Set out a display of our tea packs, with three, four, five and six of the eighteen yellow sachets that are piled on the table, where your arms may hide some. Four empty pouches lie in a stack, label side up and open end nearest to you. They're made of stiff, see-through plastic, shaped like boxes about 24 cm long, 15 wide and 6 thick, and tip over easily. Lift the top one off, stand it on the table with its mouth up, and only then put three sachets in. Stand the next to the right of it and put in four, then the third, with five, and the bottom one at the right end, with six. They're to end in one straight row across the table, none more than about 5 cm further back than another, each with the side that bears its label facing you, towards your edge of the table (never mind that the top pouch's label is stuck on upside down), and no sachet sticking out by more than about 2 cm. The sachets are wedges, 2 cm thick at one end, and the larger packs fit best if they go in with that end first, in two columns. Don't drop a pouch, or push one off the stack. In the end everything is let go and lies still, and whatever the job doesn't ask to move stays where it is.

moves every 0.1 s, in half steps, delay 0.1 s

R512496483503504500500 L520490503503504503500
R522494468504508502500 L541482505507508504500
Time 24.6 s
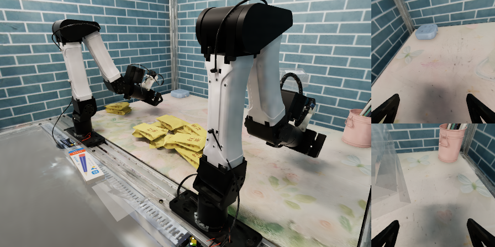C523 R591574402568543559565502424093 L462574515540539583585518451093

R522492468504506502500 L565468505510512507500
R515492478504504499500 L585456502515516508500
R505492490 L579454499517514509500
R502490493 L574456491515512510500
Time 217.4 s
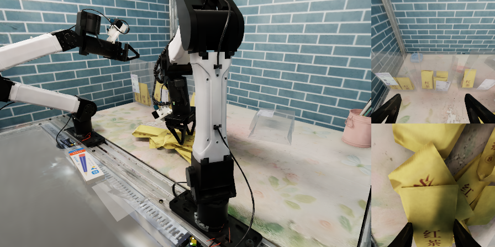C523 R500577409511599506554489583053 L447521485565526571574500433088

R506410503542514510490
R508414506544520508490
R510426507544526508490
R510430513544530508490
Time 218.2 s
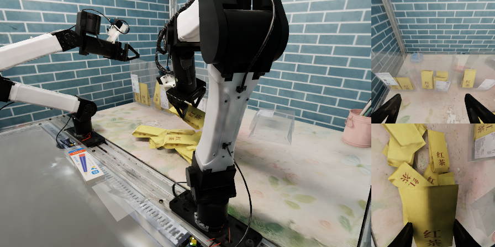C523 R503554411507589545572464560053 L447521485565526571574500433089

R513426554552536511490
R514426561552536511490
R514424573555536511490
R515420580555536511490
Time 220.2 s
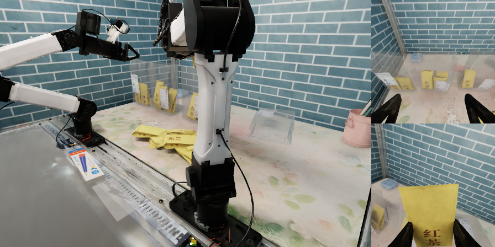C523 R511511463543513589589477461053 L447521485565526571574500433089

R534452556554544537490
R532470555550546538490
R530504540536538529490
R523526525523532522490
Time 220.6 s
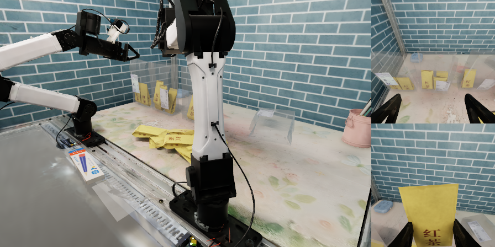C523 R514509476559505581581499441053 L447521485565526571574500433089

R521534510515524516490
R518528499510518510490
R516518491508512506490
R515512483507510504490
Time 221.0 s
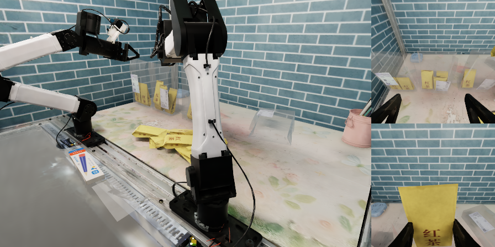C523 R516517477564508576576501435052 L447521485565526571574500433089

R515516481503508503490
R515506483506508503490
R512498486507506504490
R513492488508506503490
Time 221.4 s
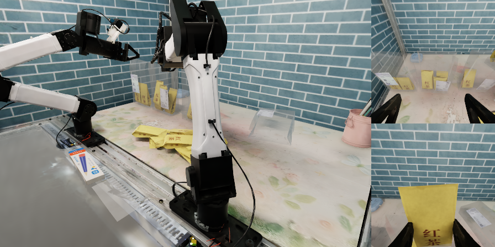C523 R517524476565511575576497435052 L447521485565526571574500433089

R512492489508506503490
R512494489508506503490
R510492490508506503490
R509488492510506505490
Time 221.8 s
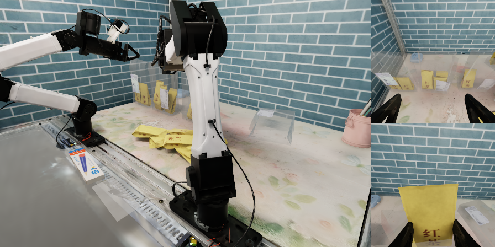C523 R517526475565512575576495435052 L447521485565526571574500433089

R509484492511506503490
R509482492511506503490
R509482492511506503490
R509480495511506503490
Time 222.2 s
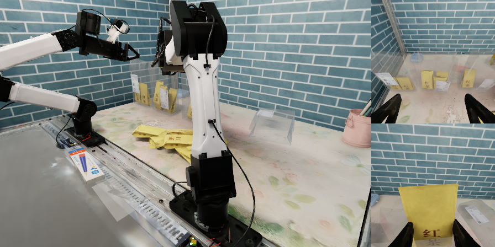C523 R517527475565512575576495435052 L447521485565526571574500433089

R509478495511506503490
R509482495510506505490
R506484495508504503490
R504488496506502503490
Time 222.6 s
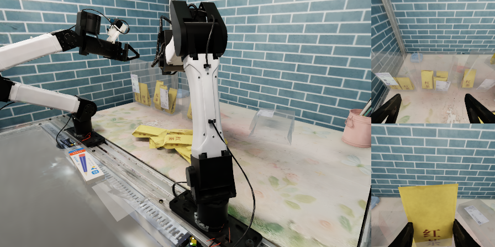C523 R518526475567510574574498433052 L447521485565526571574500433089

R503488497
R501492499
R500492497
R499492499
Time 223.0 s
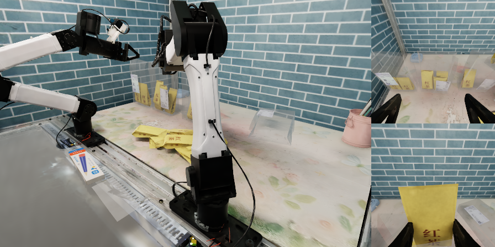C523 R518525475567510573574499432052 L447521485565526571574500433089

R499494499
hold
hold
hold
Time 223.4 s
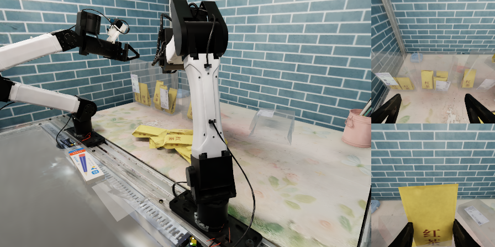C523 R518524474567509573574500432052 L447521485565526571574500433089

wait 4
R499502501499500499531
R499502501499500499531
R499500501500500500521
hold
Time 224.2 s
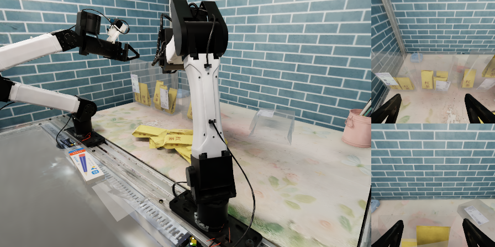C523 R518524474567510573574500432081 L447521485565526571574500433089

hold
hold
R492480494
R485460487
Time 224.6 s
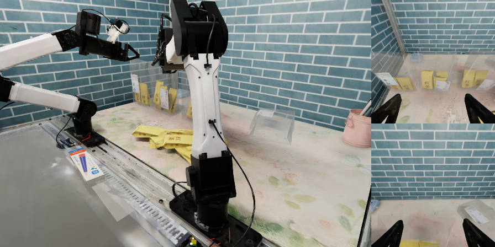C523 R518524474567510573574500432081 L447521485565526571574500433089

R483464467500500514500
R477472450499498528500
R481506436496498542500
R486542433493500551500
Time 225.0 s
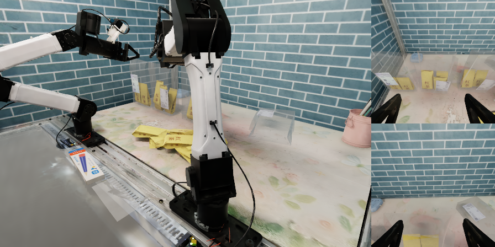C523 R517520470566515573574504433081 L447521485565526571574500433089

R489576436487500556500
R488596435483500558500
R482604432479500559500
R484604427476502559500
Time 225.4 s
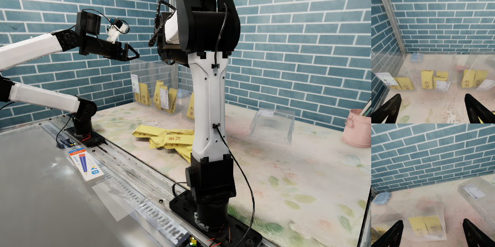C523 R516524460561532573570522432081 L447521485565526571574500433089

R481596427476504559505
R481592424474506560505
R477588423473508559500
R475586421472510557500
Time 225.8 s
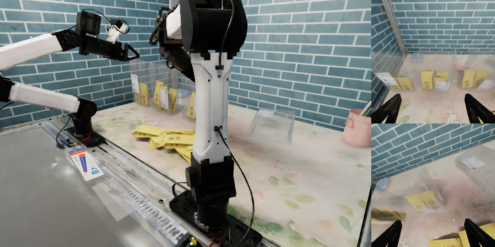C523 R514534451549554568561535429086 L447521485565526571574500433089

R475584419469512557500
R477582417467514556500
R475578416466514554500
R473576416466516554500
